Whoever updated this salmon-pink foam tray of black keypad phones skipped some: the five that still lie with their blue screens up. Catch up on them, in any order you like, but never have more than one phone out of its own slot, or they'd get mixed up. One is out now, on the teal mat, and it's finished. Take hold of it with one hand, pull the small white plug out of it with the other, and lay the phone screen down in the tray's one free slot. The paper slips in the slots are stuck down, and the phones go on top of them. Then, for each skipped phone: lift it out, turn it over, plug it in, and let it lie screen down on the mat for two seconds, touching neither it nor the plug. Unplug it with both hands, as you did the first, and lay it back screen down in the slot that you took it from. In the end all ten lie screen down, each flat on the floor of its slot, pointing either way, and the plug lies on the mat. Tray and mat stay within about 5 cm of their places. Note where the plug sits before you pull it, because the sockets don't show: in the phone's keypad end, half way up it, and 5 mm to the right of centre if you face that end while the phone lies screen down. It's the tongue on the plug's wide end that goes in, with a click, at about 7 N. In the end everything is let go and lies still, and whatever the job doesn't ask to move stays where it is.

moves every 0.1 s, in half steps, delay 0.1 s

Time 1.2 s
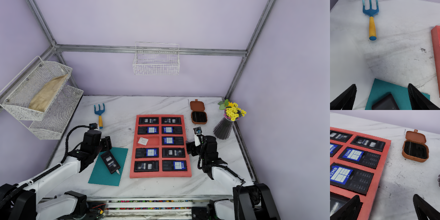C550 R544692360479554581595492530081 L417693358488569571597495522080

R429502452487460494500 L505516456460476490500
R436500460490466495500 L504514460463480493500
R429492460490464497500 L507510461462480491500
R426484462490462497500 L509510456459478488500
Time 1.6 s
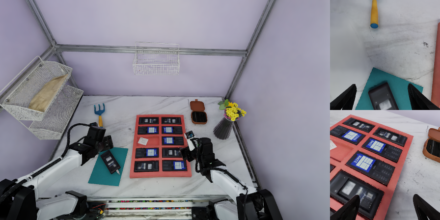C550 R535694353467560573588493546081 L419694354486580559595493531080

R434482467493466498500 L509510460464482490500
R433482463493462498500 L513510456463482486500
R429486458493460498500 L515510449460482485500
R436486462493464498500 L515508456465484487500
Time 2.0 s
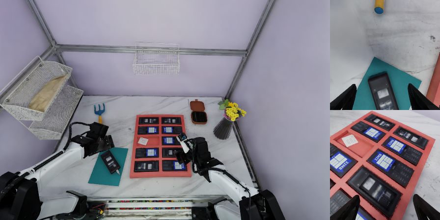C550 R525694348456564563579494561081 L420694351487589544591493540080

R429484460493462498500 L517506455463482486500
R428486457490462497500 L518506451458482486500
R436488462492466497500 L515506456463484488500
R439492463490466497500 L515504456463484488500
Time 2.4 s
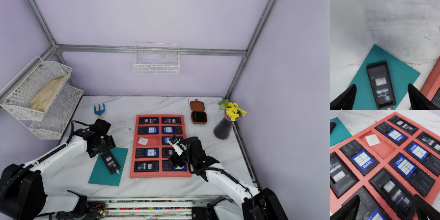C550 R514692342446566552567495574081 L423695347490595529587494548080

R448496464490470497500 L513504455464484490500
R446496465490470497500 L512502457466486489500
R455494470493474498500 L509500462471488492500
R463494475493478498500 L507500463474490493500
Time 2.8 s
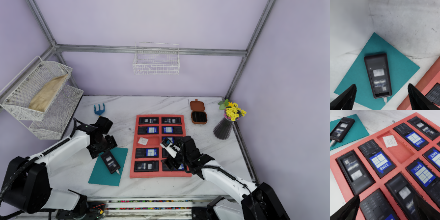C550 R506691337441569542556497583081 L426696344495598517584495554080

R469494480496480500500 L505498468476490494500
R469492480496482500500 L504498471479490495500
R472492483496484500500 L503498473480492497500
R473492485496484500500 L499498475482492498500
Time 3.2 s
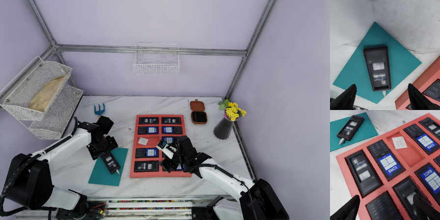C550 R502691335439571536549499587081 L428696341498600509582496557080

R475492486496486501500 L500498477482492498500
R475494484496486501500 L500496477482492498500
R479494484496488501500 L498496477484492497500
R483492489498490501500 L497496480487494499500
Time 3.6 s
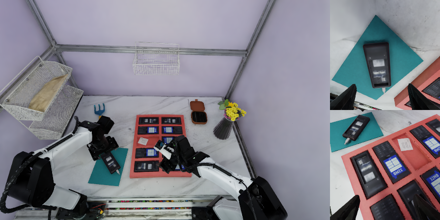C550 R499691333437571532545500589081 L429697340499600505581497559080

R486492492498492501500 L495496481487494500500
R489492493498492501500 L494496483490496502500
R489492493498494501500 L494496483490496502500
R490492495498494501500 L492496486490496502500
